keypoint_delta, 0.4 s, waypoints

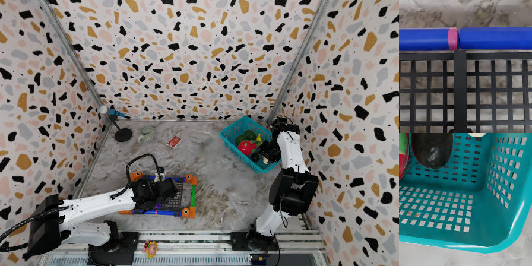R 332 719 442, -2 99 11, 72 9 -69, 37. L -170 780 296, -2 88 48, 100 5 -4, 8. Camera 889, 1 76 64, 100 -1 0

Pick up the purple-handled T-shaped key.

R587542450508499514480502482 L510499503507498501522501502
